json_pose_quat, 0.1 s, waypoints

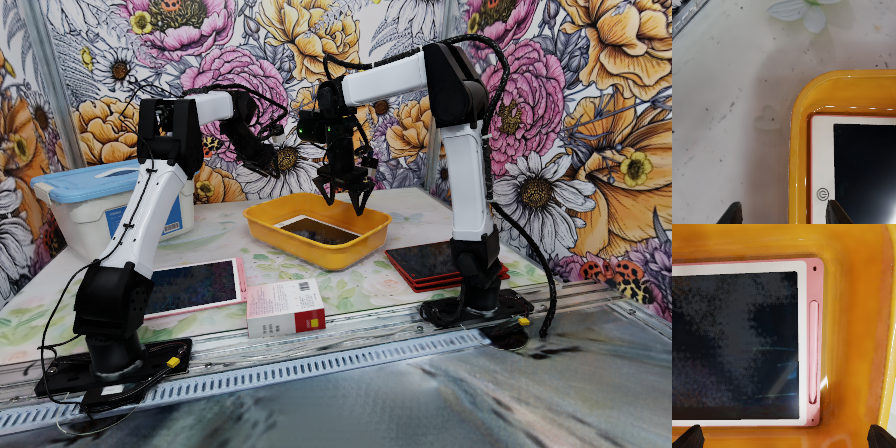R 279 -119 127, 9 -10 -99, -84 -54 -3, 89. L 521 32 148, 32 -49 -81, -81 -59 3, 44. Camera -489 86 411, 90 -22 -39, -23 -97 0
{"right": {"position": [0.279, -0.119, 0.127], "rotation": [0.021, 0.874, -0.481, 0.065], "gripper": 0.089}, "left": {"position": [0.521, 0.032, 0.148], "rotation": [0.153, 0.851, -0.426, 0.265], "gripper": 0.044}}

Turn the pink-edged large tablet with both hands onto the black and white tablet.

{"right": {"position": [0.278, -0.119, 0.133], "rotation": [0.017, 0.875, -0.479, 0.069], "gripper": 0.090}, "left": {"position": [0.506, 0.039, 0.132], "rotation": [0.157, 0.865, -0.424, 0.219]}}
